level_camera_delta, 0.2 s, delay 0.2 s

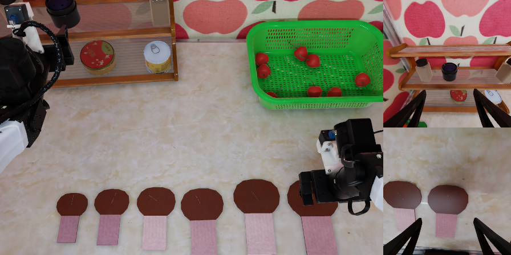R 290 764 255, -2 98 19, 100 0 8, 93. L -316 573 540, -9 15 98, 100 0 9, 85. Camera 848, 0 88 48, 100 0 0

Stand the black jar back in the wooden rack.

R500500500500500500501 L503506498499499500501
